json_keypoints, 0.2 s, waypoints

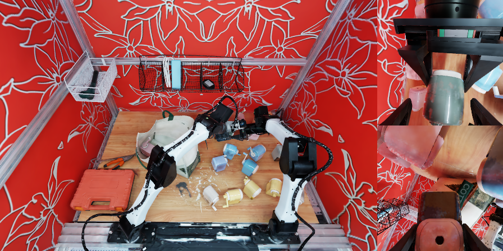R 450 -154 153, 17 87 -46, -92 -4 -40, 54. L 435 -126 191, 50 -47 -73, -86 -13 -50, 74. Camera -135 67 880, 65 0 -76, 0 -100 0
{"right": {"points": [430.3, -258.2, 208.4, 484.3, -152.3, 167.7, 416.3, -155.0, 138.3]}, "left": {"points": [375.7, -70.3, 278.5, 395.0, -132.3, 167.2, 475.2, -120.6, 214.0]}}

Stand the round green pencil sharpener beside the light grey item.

{"right": {"points": [429.1, -257.9, 211.1, 464.9, -152.1, 164.1, 433.5, -153.2, 150.2]}, "left": {"points": [371.2, -66.5, 283.9, 390.1, -127.7, 172.1, 471.0, -116.0, 219.0]}}
